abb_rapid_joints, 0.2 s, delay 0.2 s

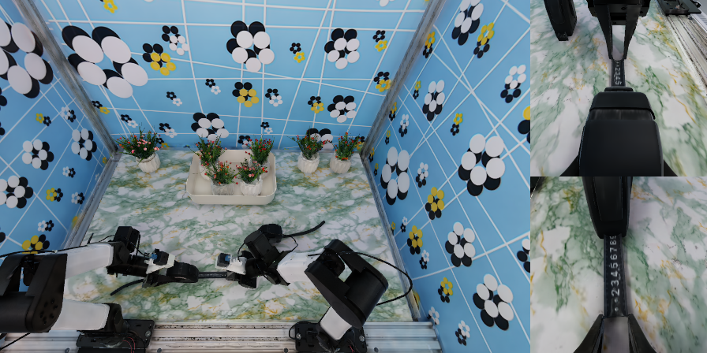R joints 47 93 30 13 -31 -32, 169 -2 18, 0 74 -67, 100 -1 -1, 22. L joints 2 82 23 -31 60 91, 163 162 42, 2 -87 -50, -100 -2 0, 43. Camera -101 -96 873, 62 -1 -78, 2 -100 3
T_ROB_R: MoveAbsJ [47.0,93.3,29.5,12.9,-30.7,-31.8], vmax, fine, tool0;
T_ROB_R: g_MoveTo 21.8;
T_ROB_L: MoveAbsJ [1.9,81.8,22.6,-30.7,59.7,90.8], vmax, fine, tool0;
T_ROB_L: g_MoveTo 42.7;

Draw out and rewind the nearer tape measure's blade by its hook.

T_ROB_R: MoveAbsJ [29.5,81.2,22.0,-3.3,-40.4,-51.5], vmax, fine, tool0;
T_ROB_R: g_MoveTo 0.1;
T_ROB_L: g_MoveTo 0.0;
